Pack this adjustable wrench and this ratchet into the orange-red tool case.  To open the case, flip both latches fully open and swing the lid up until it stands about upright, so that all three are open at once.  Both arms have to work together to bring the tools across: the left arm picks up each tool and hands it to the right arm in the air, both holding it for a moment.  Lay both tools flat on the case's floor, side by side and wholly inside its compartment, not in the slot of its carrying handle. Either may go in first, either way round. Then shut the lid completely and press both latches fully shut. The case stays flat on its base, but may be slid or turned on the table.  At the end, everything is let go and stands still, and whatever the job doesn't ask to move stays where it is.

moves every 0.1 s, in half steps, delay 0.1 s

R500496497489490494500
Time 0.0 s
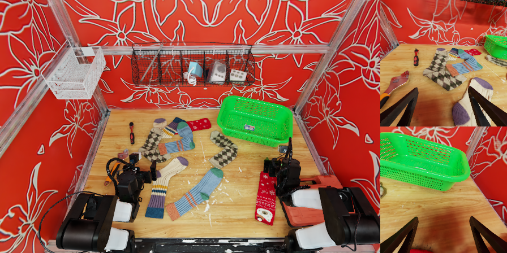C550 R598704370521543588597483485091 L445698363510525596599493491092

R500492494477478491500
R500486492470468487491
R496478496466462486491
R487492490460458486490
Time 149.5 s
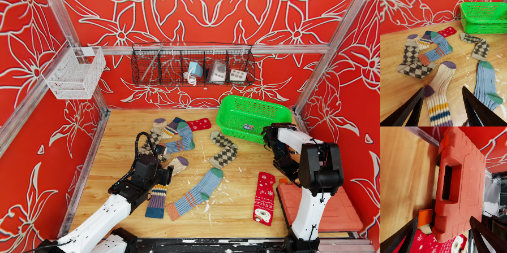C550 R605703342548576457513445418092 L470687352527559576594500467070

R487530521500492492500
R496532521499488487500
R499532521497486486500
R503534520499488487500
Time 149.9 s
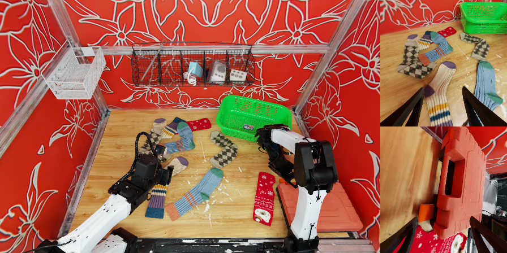C550 R602706342551574456516441421092 L470687352527559576594500467070

R507534516500492489500
R507534513501494490500
R506536514503496492500
R504534518504496493500
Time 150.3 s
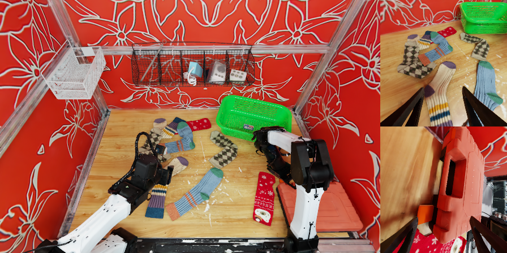C550 R602707341554571454517437424092 L470687352527559576594500467070

R503530523507496493500
R503526525509496494500
R503526525510496493500
R503526525510496493500
R503526525510496493500
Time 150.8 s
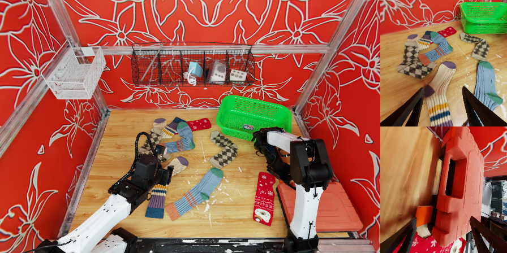C550 R602708341554569453516436425092 L470687352527559576594500467070

R501522524510496496500
R500522523510498499500
R499522521511500500500
R497522520510500501500
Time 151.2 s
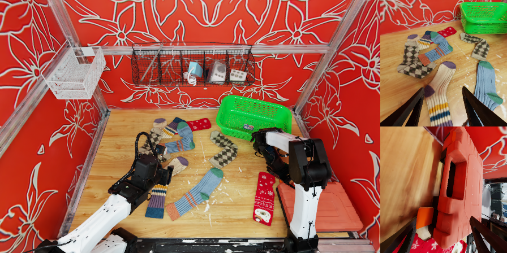C550 R603708341557568454516435425092 L470687352527559576594500467070

R497522520510502501500
R497522520510502501500
R497512523513502501500
R494500525517502503500
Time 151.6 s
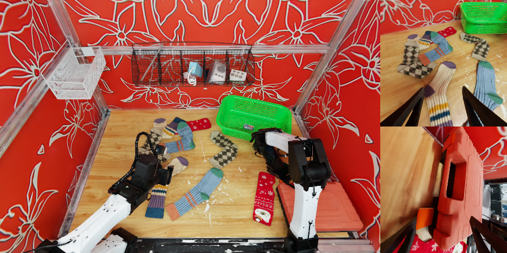C550 R603709341558567454516435426092 L470687352527559576594500467070

R494500531517502503500
R494502537518502504500
R494510531514502503500
R496512516503502503500
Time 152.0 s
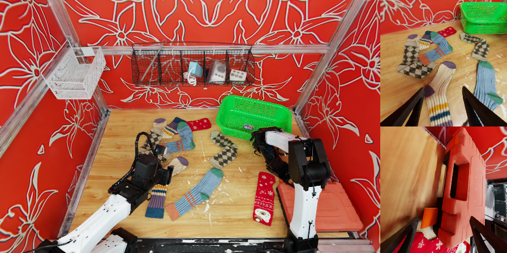C550 R603709344558570457516439423092 L470687352527559576594500467070

R499508504
R499504499
R497500494
R497500494
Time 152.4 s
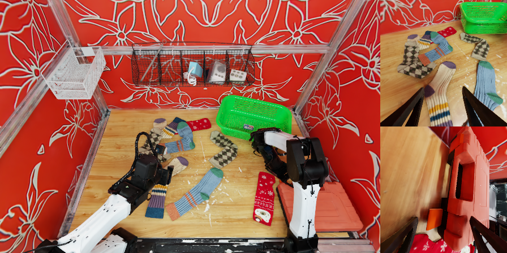C550 R603711345558569457516438423092 L470687352527559576594500467070

R497500494
R497500494
R497500494
R497500494
R497500494
R497500494
R497500494
R496500487497506508500
R496498479496508513500
R496496473496508513500
R493494470497506511500
R493486473500506511500
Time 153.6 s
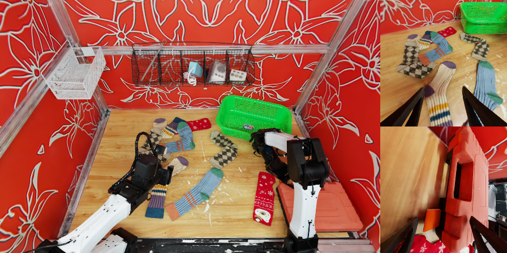C550 R603711343558569456516438423092 L470687352527559576594500467070

R493478479503504511500
R493472482504504510500
R494464477506504509500
R497460472504502507500
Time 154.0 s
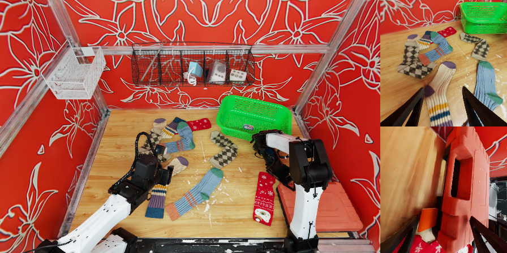C550 R602711341556571457516440422092 L470687352527559576594500467070

R497458466501502507500
R496460462501514513500
R494462458501528518500
R496468462499526516500
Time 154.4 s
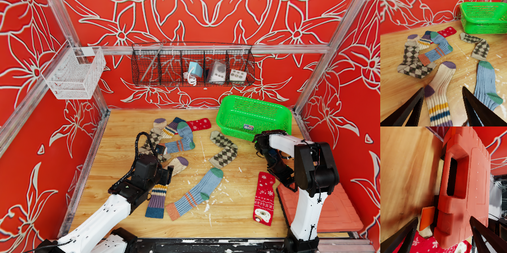C550 R602709340552575460516445418092 L470687352527559576594500467070

R496468459497524514500
R494470458494518511500
R496470456494518511500
R497468455494514508500
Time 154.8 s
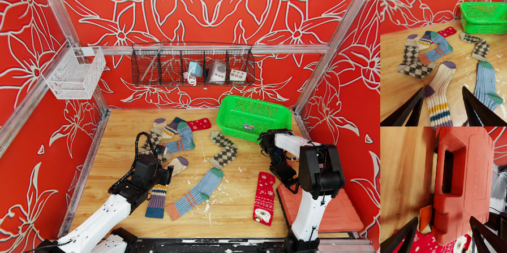C550 R602708338543579457511448415092 L470687352527559576594500467070

R499470453493510507500
R499470456491506506500
R499472462492504503500
R500474469492504503500
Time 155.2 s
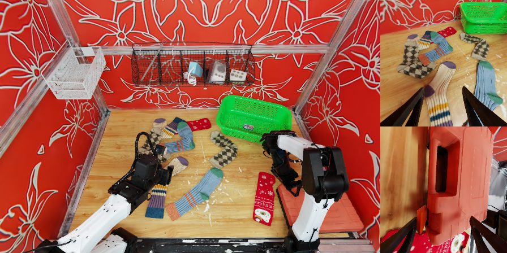C550 R601707335541580456509449414092 L470687352527559576594500467070

R500474472492504503500
R500474475493504504500
R500474475493504504500
R500474475493504504500
R500474475492502503500
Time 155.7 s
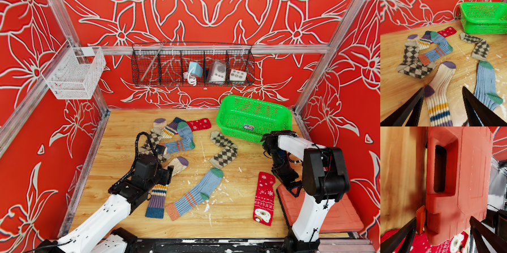C550 R601707334540581456508449414092 L470687352527559576594500467070

R500478477493502501500
R500486483492500500500
R500492489494500500500
R500498494
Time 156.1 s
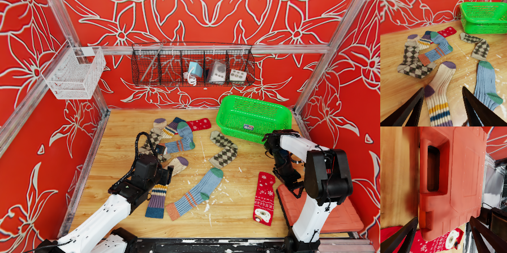C550 R601704332538580454508447415092 L470687352527559576594500467070

hold
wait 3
R501492518508500503500
R500484537517500506500
R507466555530498513500
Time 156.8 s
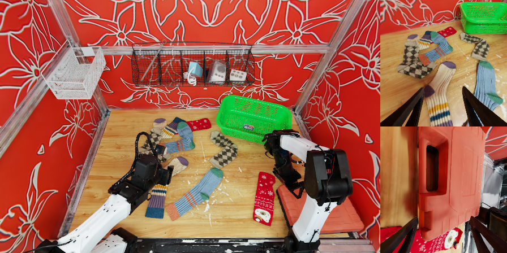C550 R601704331538580453508447416092 L470687352527559576594500467070

R514452574544494519500
R522440593551492526500
R528436605551488528500
R518460589540488523500
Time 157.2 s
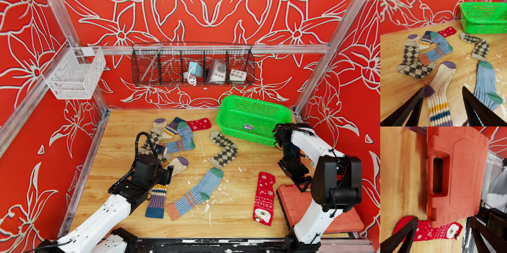C550 R605695338530589465510460409092 L470687352527559576594500467070

R505484562527488513500
R494500542518488507500
R494502542517492503500
R496502541518494501500
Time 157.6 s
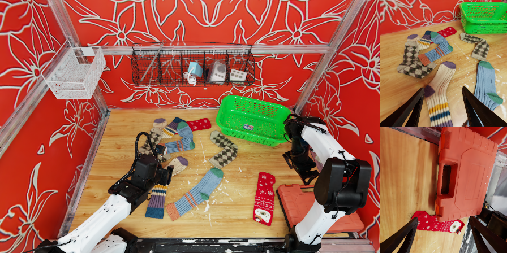C550 R607691342525593471515467407092 L470687352527559576594500467070

R497502542518494501500
R497502542518496501500
R498500538517496500500
R498500530514498500500
